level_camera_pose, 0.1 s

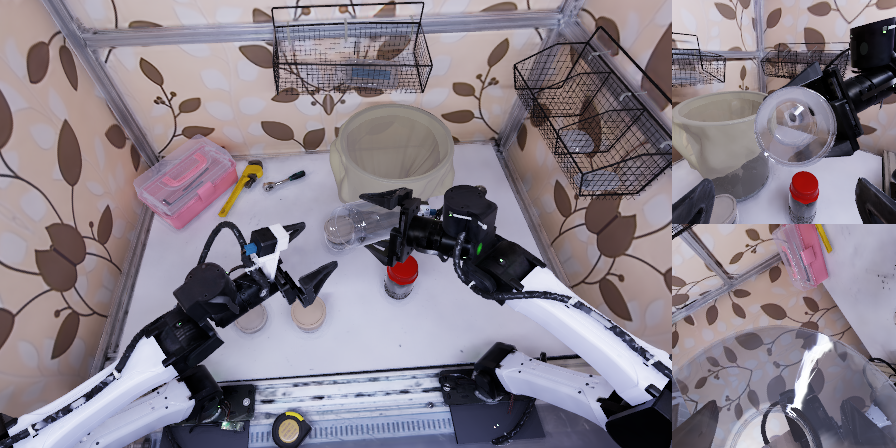R 45 544 377, -87 22 43, -5 85 -52, 80. L -48 534 313, 81 -5 59, 59 -1 -81, 92. Camera 871, -2 83 56, 100 2 0
R511636344413522543495585448080 L488633328581495559559499419092

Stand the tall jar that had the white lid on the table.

R511636345413522543495585448040 L489629328581489558558500419093
